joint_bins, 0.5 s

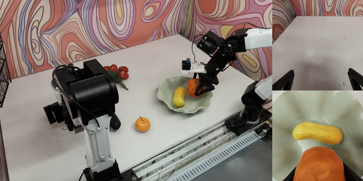R joints 25 60 37 -46 -12 -30, 187 -181 84, 23 34 -91, 84 -55 1, 69. L joints -1 88 19 44 -11 -3, 375 330 70, 89 18 -42, 19 -98 -3, 95. Camera -301 385 659, 66 -38 -64, -50 -87 1

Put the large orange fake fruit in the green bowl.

128 132 120 139 127 126 172 128 128 128 128 128 128 255
